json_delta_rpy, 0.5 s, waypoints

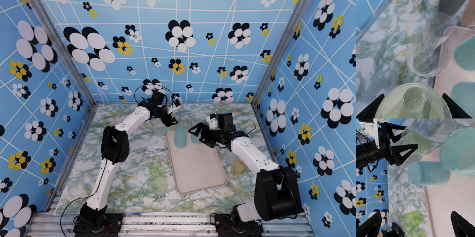R 355 -133 175, 41 69 -59, -4 -63 -77, 91. L 535 -12 93, 30 -58 -75, -89 -46 -1, 75. Camera -112 -50 876, 63 1 -77, 0 -100 -1

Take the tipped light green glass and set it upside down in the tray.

{"right": {"position": {"x": -14.6, "y": 22.9, "z": 40.1}, "rotation": {"roll": 21.7, "pitch": -4.2, "yaw": -3.0}, "grip": 1.00}, "left": {"position": {"x": -19.7, "y": 3.3, "z": 60.0}, "rotation": {"roll": 0.2, "pitch": 0.6, "yaw": -0.1}, "grip": 0.37}}
